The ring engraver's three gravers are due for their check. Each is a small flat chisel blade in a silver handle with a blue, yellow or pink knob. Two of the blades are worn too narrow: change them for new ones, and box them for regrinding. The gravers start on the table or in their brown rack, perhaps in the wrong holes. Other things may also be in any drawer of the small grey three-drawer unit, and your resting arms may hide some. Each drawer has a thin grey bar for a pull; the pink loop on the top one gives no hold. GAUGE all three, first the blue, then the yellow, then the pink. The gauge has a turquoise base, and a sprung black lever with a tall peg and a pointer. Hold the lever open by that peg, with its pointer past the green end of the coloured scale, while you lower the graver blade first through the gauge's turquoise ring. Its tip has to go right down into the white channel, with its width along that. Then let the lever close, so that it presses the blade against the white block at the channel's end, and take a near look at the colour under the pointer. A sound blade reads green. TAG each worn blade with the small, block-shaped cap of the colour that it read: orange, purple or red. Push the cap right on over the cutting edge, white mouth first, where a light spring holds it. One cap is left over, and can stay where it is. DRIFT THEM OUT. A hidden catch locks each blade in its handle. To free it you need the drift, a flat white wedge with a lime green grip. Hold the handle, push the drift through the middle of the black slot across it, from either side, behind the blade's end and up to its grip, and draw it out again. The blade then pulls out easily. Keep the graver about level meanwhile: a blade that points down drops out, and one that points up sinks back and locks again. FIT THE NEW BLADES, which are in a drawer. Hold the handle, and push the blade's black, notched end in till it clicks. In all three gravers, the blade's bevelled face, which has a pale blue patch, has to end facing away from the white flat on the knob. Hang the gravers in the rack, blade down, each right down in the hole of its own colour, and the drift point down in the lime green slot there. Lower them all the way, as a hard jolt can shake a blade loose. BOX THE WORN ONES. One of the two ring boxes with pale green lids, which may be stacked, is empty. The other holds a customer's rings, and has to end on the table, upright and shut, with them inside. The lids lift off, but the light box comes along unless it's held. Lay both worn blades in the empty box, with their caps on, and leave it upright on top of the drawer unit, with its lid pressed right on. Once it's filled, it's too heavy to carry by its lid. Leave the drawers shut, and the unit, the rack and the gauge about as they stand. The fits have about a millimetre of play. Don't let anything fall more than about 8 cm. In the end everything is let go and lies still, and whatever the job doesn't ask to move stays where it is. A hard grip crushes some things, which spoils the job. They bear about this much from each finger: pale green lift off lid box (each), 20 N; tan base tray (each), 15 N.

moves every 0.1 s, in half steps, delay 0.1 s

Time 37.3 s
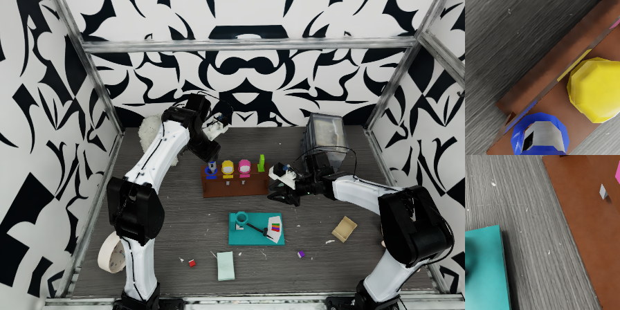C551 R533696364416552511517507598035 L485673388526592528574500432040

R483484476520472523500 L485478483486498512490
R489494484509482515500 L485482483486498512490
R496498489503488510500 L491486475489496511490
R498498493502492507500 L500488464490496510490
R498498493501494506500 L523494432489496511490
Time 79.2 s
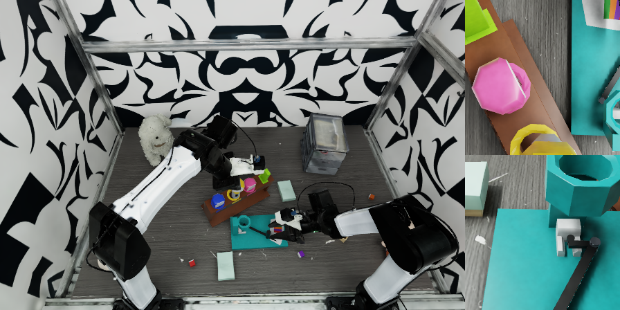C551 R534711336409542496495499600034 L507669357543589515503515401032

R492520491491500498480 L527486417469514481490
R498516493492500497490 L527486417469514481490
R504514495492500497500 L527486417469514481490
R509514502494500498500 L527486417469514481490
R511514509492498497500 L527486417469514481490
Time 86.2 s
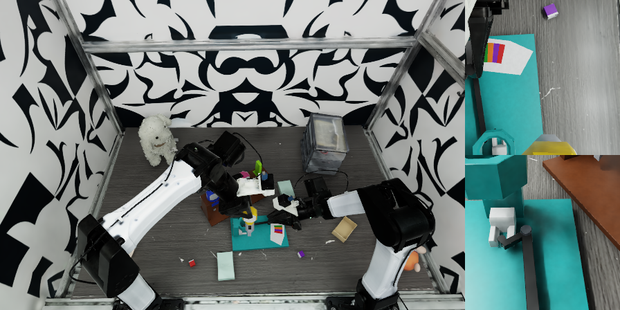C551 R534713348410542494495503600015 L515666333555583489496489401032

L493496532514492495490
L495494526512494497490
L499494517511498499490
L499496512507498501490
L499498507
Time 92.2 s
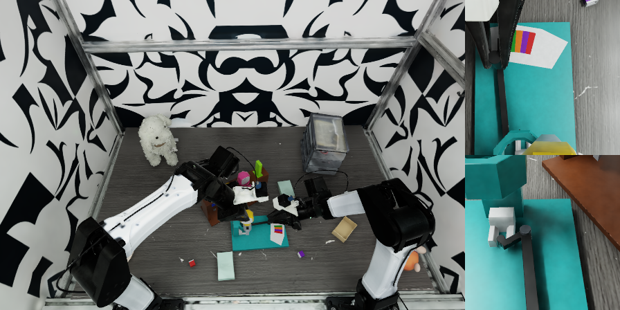C551 R534713348410542495495503600015 L513679337557582499502497400032

L490488533511496506490
L493492532510496503490
L494494531510498503490
L495498532510498503490
L495498532510498503490
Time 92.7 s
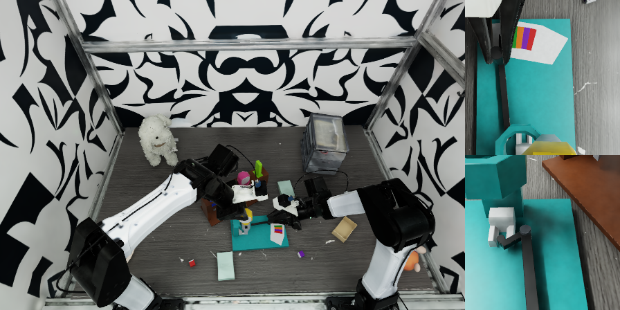C551 R534713348410542495495503600015 L512677337556583499503497400032

L497498530512498501490
L498500532512498501490
L498500532512498501490
L499498530512498501490
L499498527512498501490
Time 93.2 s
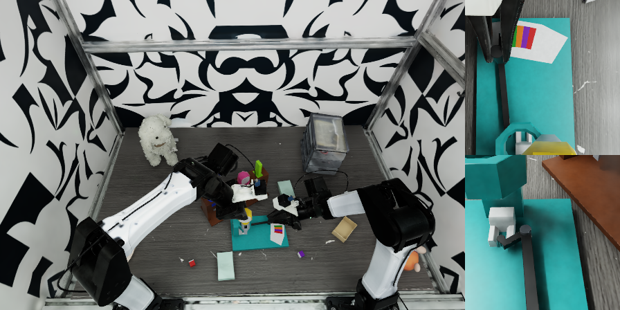C551 R534713348410542495495503600015 L512677338556583498503496400032

L500500526512498501490
L501500521510498500490
L502500517510498500490
L502498514507498501490
L503498512506498499490
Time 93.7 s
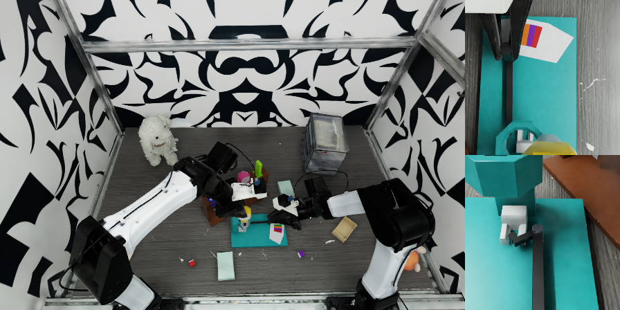C551 R534714348410543495495503600015 L512677339555583500503498400032

L503498512506498499490
L502498514506500499490
L502500517507500501490
L501502518506502502490
L501502521506502502490
L500502523506502502490
L499502524507500501490
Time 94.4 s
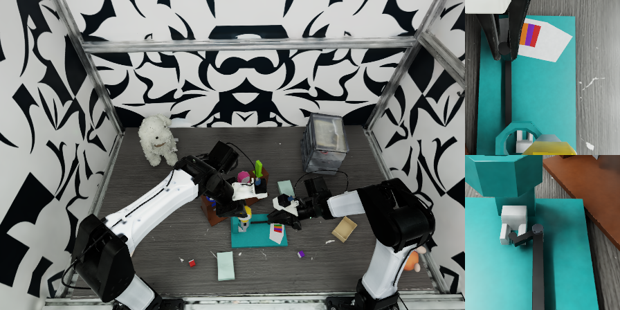C551 R534714348410543495495502600015 L512678339554584499501497400032

L499502527507500501490
L498504529509500502490
L498504532509500502490
L497504533512500501490
L497502533512500501490
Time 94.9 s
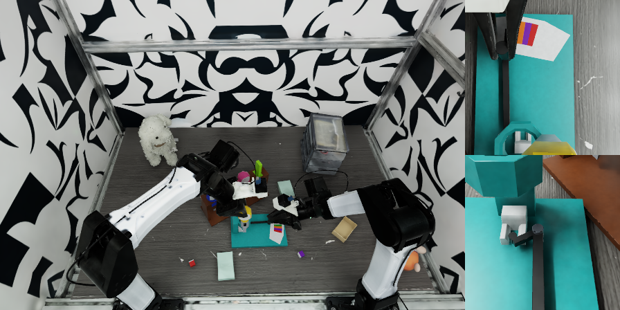C551 R534714348410543495495502600015 L512678340554584496500495400032

L497500533512500501490
L498502532512498501490
L498504532513498503490
L498506532513498503490
L498508532513498503490
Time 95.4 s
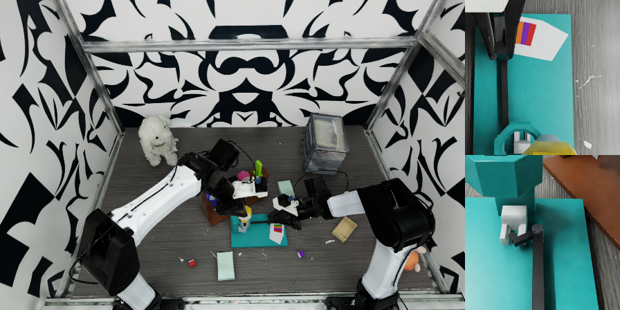C551 R534714348410543495495502600015 L512678340554584495499494400032

L500510533510498503490
L500512533510498503490
L500512533510498503490
L498510532513498503490
L500500500500500500490
hold
L500500500
hold
L498496506506500499490
L497494513508498499490
L496492518513498500490
L494488524516498499490
L493486525517496498490
L491482528520496498490
L491482528520496498490
L491484528520496498490
L491484528520496498490
L491484528520496498490
L491484528520496498490
L491484528520496498490
L491484528520496498490
L491484528520496498490
L491484528520496500490
L494486528520496500490
L494488528520496500490
L496488528519498502490
L496488528519498502490
L496488528519496502490
L496490528519496502490
L495492529519496502490
L497496530518498504490
L497498530518498504490
L497500530518498504490
L497502530516498505490
L498504532515498504490
L498506532515498504490
L500508533514498505490
L500510533514498505490
L500514533516496505490
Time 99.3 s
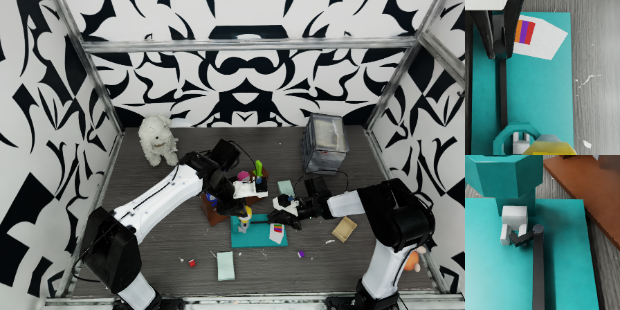C551 R534714348410543495495503600015 L512679340553584494499493400032

L500500500500500500490
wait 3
L498498509506500499490
L496494515510498500490
L495492519513498500490
L494488524517498501490
L494486528520496500490
L492482529523496500490
L492482529523496500490
L492484529523496500490
L492484529523496500490
L492482529523496500490
L492482529523496500490
L492482529523496500490
L492482529523496500490
L492482529523496500490
L492484529523496500490
L494486531523496500490
L494488531521496499490
L494488531520496500490
L494488531520496500490
L494488531520496500490
L495490532520496500490
L495494532520496500490
L494496534519496502490
L494498534519496502490
L496500535519496502490
L496502535518496504490
L496504535518496504490
L496506535518496504490
L497508536518496504490
L499510537516496505490
L499514537518496504490
L501518538518496504490
L501524538518496504490
L501528538516496505490
L502532537516496505490
L502538537516496505490
L500500500500500500490
hold
L500500500
hold
L499496507506500499490
L497494513510498500490
L496492518514498501490
L494488524517496501490
L495486526520496500490
L492482529523496500490
L492482529523496500490
L494482528523496500490
L494482528523496500490
L494482528523496500490
L494482528523496500490
L494482528523496500490
L494482528523496500490
L494482528523496500490
L493484525523496500490
L494484524523496500490
L495484516522494502490
L495484509522494502490
L496484502519494502490
L496486495517494501490
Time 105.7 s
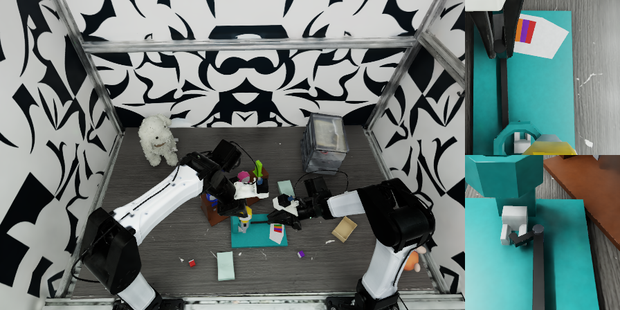C551 R534714348410543495495503600015 L512679340552585495499495400032

L496486489514494501490
L498488483512494501490
L498488476507494501490
L501492470504494501490
L500492464
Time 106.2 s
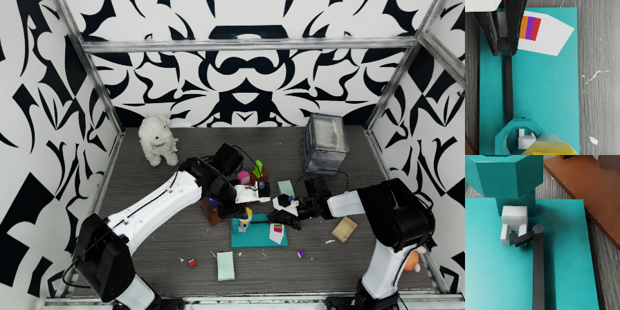C551 R534714348410543495495503600015 L512678338550587501500502400032

L500492457497498500490
L499490456494498498490
L498488453491500498490
L498482453490500497490
L498478453487502497490
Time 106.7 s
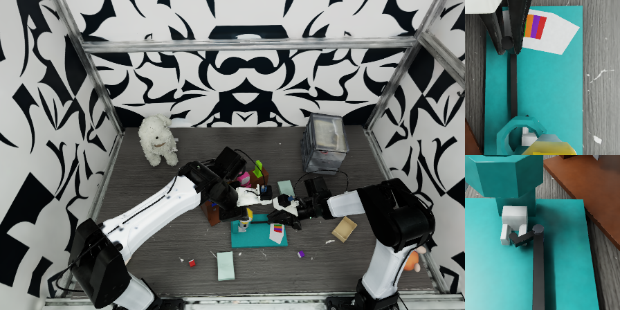C551 R534714348410543495495503600015 L513678337549587506501506400032

L496474454487502497490
L497468452485502496490
L496460454485502496490
L496454454484502498490
L496448456485504496490
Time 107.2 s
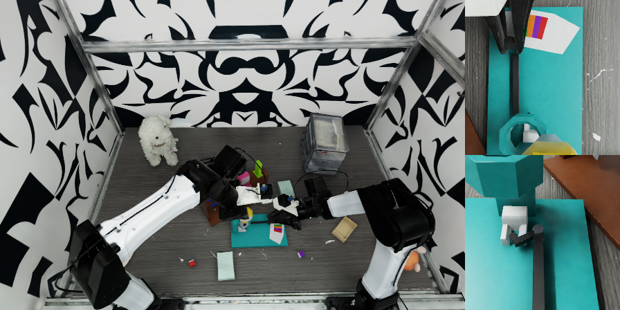C551 R534714348410542495495503600015 L512675337548587507502507400032

L496448459485504496490
L497456465484504498490
L495466464481504498490
L492490458473506502490
L492510455466508504490
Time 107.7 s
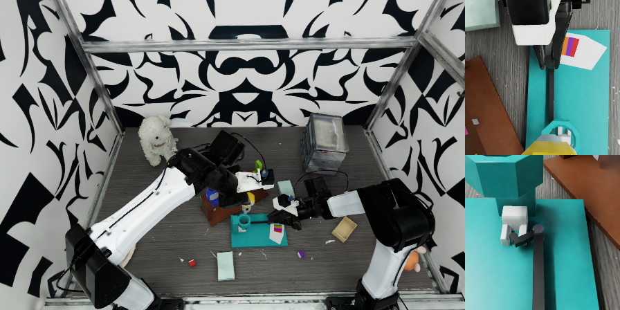C551 R534714348410542495495503600015 L513662343552584517505517402032

L491520460465510506490
L494522462464510505490
L495518461466510501490
L499514459466510499490
L501516453466510499490
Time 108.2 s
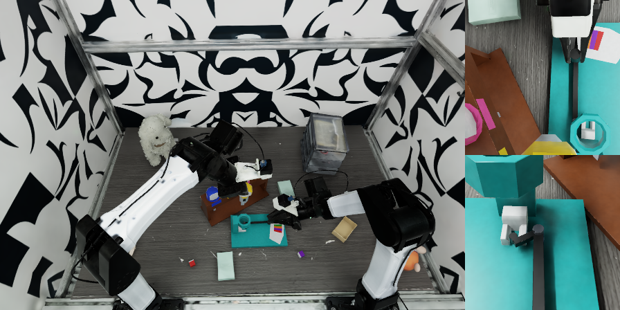C551 R534714348410542495495503600015 L512662350549585518505518402032

L505518451464510497490
L507524439464510497490
L507530432462510496490
L508528425464510495490
L506530424462510496490
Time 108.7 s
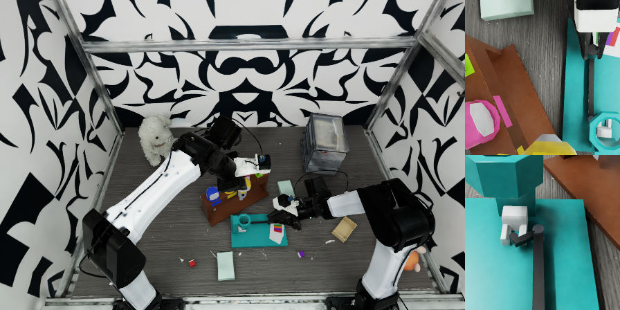C551 R534714348410542495495503600015 L511663354548586519506518402032

L506530424462510496490
L505526422462510496490
L505526422462510496490
L506526421462510496490
L506524421462510496490
L507524422462510496490
L506518427465508496490
